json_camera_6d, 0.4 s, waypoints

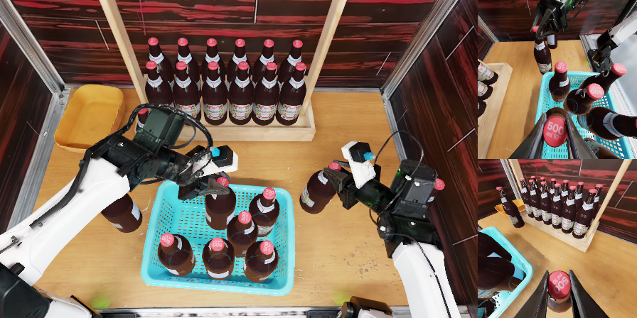R 220 23 734, -54 -46 70, 81 -50 30, 29. L -33 55 678, 78 33 54, -3 87 -49, 29. Camera 867, 3 -48 -88
{"right": {"position": [0.220, 0.023, 0.734], "rotation": [-0.213, -0.728, -0.651, 0.811, -0.503, 0.298], "gripper": 0.029}, "left": {"position": [-0.033, 0.055, 0.678], "rotation": [0.631, -0.364, -0.685, -0.031, 0.871, -0.491], "gripper": 0.029}}

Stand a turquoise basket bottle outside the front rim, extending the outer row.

{"right": {"position": [0.220, 0.025, 0.736], "rotation": [-0.219, -0.741, -0.635, 0.813, -0.499, 0.301], "gripper": 0.000}, "left": {"position": [-0.035, 0.031, 0.639], "rotation": [0.601, -0.398, -0.693, 0.054, 0.886, -0.461], "gripper": 0.000}}
